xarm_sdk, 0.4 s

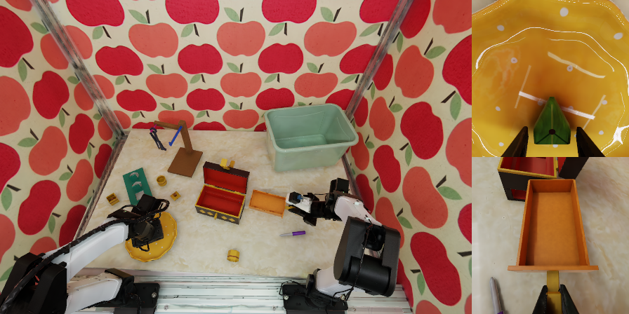R 279 -260 85, 32 68 -66, 94 -28 17, 14. L 188 262 28, 16 7 -98, 38 -93 0, 47. Camera -87 -64 885, 61 2 -79, 1 -100 -1
right.set_servo_cartesian([278.9, -260.3, 84.6, 165.9, -47.3, 83.8])
right.set_gripper_position(126)
left.set_servo_cartesian([188.3, 262.3, 28.4, -179.8, -10.0, 22.2])
left.set_gripper_position(430)

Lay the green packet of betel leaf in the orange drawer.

right.set_servo_cartesian([255.8, -246.3, 43.1, 177.6, -50.5, 76.1])
right.set_gripper_position(0)
left.set_servo_cartesian([187.7, 260.9, 28.0, -180.1, -9.6, 22.1])
left.set_gripper_position(439)
